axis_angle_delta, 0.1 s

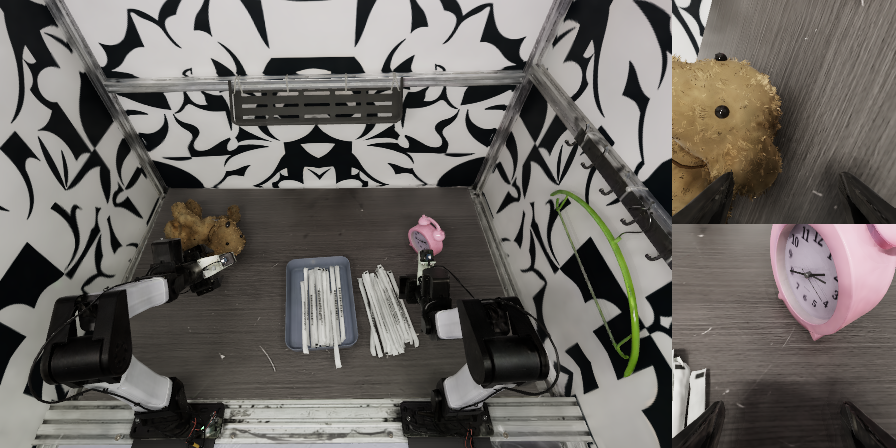R 352 -297 31, 81 -3 -59, -1 -100 3, 82. L 387 296 55, 68 -24 -69, -73 -36 -59, 72. Camera -144 -61 894, 63 0 -78, 0 -100 -1

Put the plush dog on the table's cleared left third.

right position: 0.7 -1.2 1.0; rotation: 0.11 -0.25 0.96 5.5; gripper: 7.7
left position: -1.8 2.9 6.4; rotation: -0.13 -0.75 0.65 9.8; gripper: 8.4
